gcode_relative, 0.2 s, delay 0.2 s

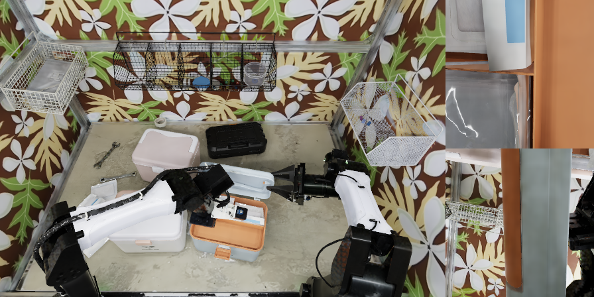R 282 -197 243, 22 95 -21, -97 19 -15, 40. L 231 -29 147, 22 -21 -95, -94 21 -27, 1. Camera -106 -59 876, 63 0 -78, 0 -100 0

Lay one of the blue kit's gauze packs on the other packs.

T1 G91 G1 X0.0 Y0.0 Z0.0 A0.0 B0.0 C0.0 S39.5
T2 G91 G1 X-5.8 Y3.5 Z22.6 A0.1 B0.2 C0.4 S0.0
